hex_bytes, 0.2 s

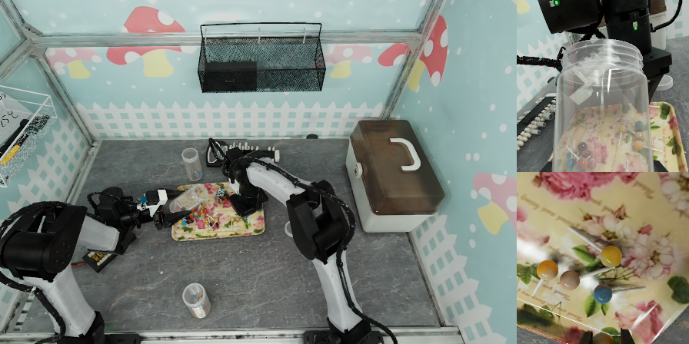R -26 805 485, -6 100 3, 85 3 53, 13. L -205 725 468, 94 5 34, 31 27 -91, 55. Camera 864, 1 78 63, 100 -1 0

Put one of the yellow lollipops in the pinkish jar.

8687356B19718D375BF01800800800800800800D78
